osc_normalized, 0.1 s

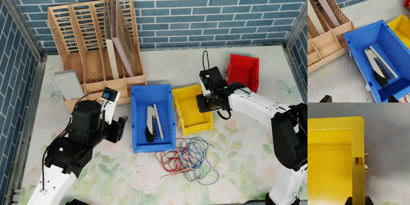R 408 -135 62, 44 9 -90, 19 -98 0, 9. L 271 183 242, 72 -35 -60, -44 -90 0, 56. Camera -138 77 979, 52 -1 -85, -4 -100 -1

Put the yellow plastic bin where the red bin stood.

[-0.043, -0.066, 0.034, -0.003, 0.007, -0.052, 1.00, 0.000, 0.000, 0.000, 0.000, 0.000, 0.000, -0.28]
